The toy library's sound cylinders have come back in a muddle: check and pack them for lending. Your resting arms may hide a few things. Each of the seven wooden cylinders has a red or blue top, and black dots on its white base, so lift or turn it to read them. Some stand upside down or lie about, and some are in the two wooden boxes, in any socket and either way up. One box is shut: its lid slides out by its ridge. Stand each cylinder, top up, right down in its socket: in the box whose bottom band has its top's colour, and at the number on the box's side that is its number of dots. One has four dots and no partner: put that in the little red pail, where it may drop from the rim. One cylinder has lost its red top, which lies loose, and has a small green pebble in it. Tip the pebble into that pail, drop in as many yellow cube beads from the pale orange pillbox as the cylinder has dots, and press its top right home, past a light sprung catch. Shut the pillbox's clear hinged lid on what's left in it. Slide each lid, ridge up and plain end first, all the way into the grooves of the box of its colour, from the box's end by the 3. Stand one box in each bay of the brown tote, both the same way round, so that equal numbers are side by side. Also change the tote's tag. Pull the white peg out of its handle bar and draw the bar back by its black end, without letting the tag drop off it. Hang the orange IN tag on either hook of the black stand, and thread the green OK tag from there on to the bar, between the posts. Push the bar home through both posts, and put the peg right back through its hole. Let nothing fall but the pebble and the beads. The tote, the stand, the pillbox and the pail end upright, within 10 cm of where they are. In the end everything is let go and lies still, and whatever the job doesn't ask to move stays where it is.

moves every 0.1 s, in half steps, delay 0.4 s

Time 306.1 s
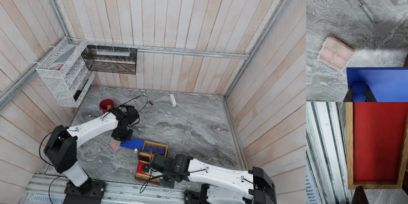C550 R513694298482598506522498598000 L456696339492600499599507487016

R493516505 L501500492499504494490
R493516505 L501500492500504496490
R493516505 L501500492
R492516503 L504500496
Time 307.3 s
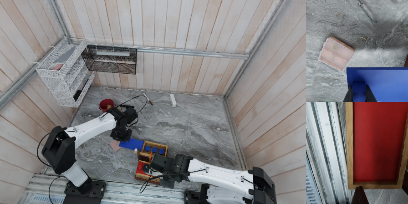C550 R513694298482598506522498598000 L455696339494600500599506485016

R493516505 L516498496
R493516505 L516498496
R492516503 L510498499
R493516505 L508504501500498498490
R493516505 L508512503500498496490
R493516505 L508512501
R492516503 L504510502
R492516503 L510506501
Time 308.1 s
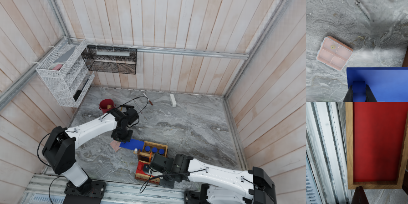C550 R513694298482598506522498598000 L457696338494600500599506484016

R493516505 L516504498
R493516505 L520504498
R493516505 L524504497
R492516503 L524504499498498498490
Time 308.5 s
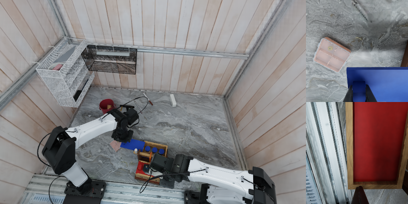C550 R513694298482598506522498598000 L457697338496600500599504484016

R492516503 L524504499
R493516505 L524504499
R493516505 L522504501
R493516505 L520504502
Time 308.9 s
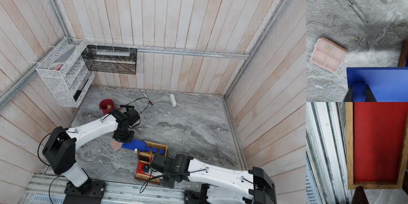C550 R513694298482598506522498598000 L459697338496600501599504485016

R493514505 L516504502
R493516505 L516504502
R493516505 L516504502
R493516505 L514504502
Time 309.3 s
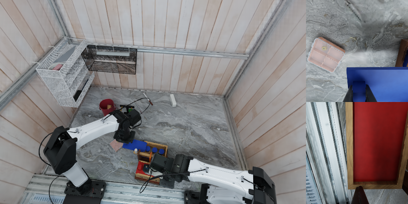C550 R513694298482598506522498598000 L460698337497600501599504485016

R492516503 L506502503
R493516505
R493516505 L496500504
R493514505 L496498502
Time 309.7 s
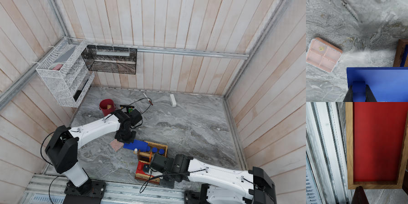C550 R513694298482598506522498598000 L463698337497600499599502484016

R493516505 L496498502
R493516505 L496498502
R493514505
R493516505
R493516505 L502502500500498498490
R492516503 L506504497498498496490
R493516505 L506504497498498496514
R493516505 L506504497500498496512
R492516503 L504504498500498496509
R493516505 L504504496
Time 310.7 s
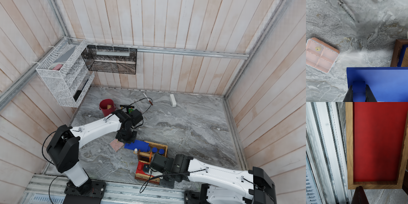C550 R513694298482598506522498598000 L463698337498600499599502485016

R493516505 L502504496
R493516505 L501504494
R493514505 L495510493
R492516503 L489516493
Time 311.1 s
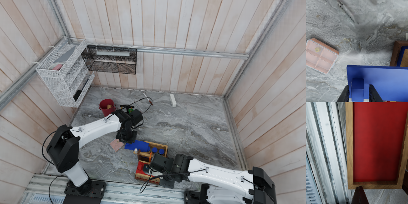C550 R513694298482598506522498598000 L464698338499600499599501486027

R493516505 L489514493
R493516505 L492506497
R493516505 L500498498
R492516503 L508496497
